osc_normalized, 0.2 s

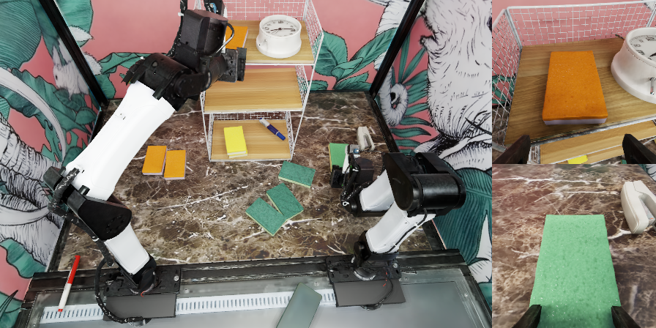R 328 -325 32, 85 -11 -52, -13 -99 -1, 53. L 387 55 443, 88 -24 -40, -25 -97 1, 79. Camera -190 38 838, 57 -4 -82, -6 -100 0

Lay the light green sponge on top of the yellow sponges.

[-0.015, 0.038, 0.032, 0.003, 0.012, 0.000, 0.74, -0.103, 0.098, -0.060, 0.005, 0.070, -0.003, -0.72]
